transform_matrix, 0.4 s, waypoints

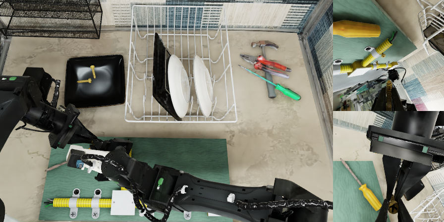R 241 149 190, 63 66 -41, 75 -39 53, 15. L 263 166 173, -18 -71 -68, 72 -56 41, 7. Camera 14 -6 881, 42 -3 -91, -3 -100 2
right matrix: -0.190 0.752 0.631 0.241 0.644 -0.390 0.658 0.149 0.741 0.531 -0.410 0.190; gripper: 0.015
left matrix: 0.673 0.718 -0.176 0.263 0.416 -0.565 -0.712 0.166 -0.611 0.406 -0.679 0.173; gripper: 0.007

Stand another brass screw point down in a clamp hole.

right matrix: -0.190 0.752 0.631 0.241 0.651 -0.385 0.655 0.150 0.735 0.535 -0.416 0.190; gripper: 0.000
left matrix: 0.675 0.717 -0.174 0.264 0.417 -0.565 -0.712 0.166 -0.609 0.408 -0.680 0.173; gripper: 0.022
